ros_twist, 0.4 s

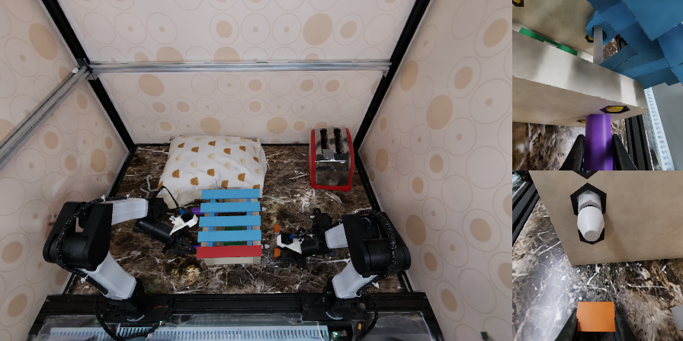R 172 -144 21, 3 87 -50, 100 -5 -2, 31. L 168 147 87, -26 -84 -48, -86 -2 50, 24. Camera -151 -56 866, 64 -1 -76, -1 -100 0

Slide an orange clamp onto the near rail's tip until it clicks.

right_twist: {linear: {x: -0.001, y: -0.002, z: 0.083}, angular: {x: 0.00, y: -0.01, z: 0.04}}
right_gripper: {position: 0.026}
left_twist: {linear: {x: 0.000, y: 0.000, z: 0.000}, angular: {x: 0.00, y: 0.00, z: 0.00}}
left_gripper: {position: 0.022}
